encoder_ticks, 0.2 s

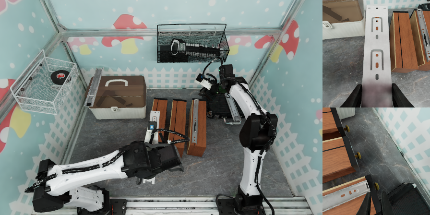R joints 5 125 119 -50 -29 -50, 539 -178 181, 44 52 -73, 85 -49 17, 14. L joints -76 76 76 -73 -46 -63, 182 87 254, 75 -2 -66, -6 -100 -3, 41. Camera -127 57 873, 63 -1 -78, 0 -100 1
2110,3475,3407,1479,1715,1474,14,1180,2908,2918,1223,1519,1335,41

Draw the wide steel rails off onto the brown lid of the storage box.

2047,3415,3359,1493,1761,1593,56,1392,2814,2905,1340,1651,1633,0
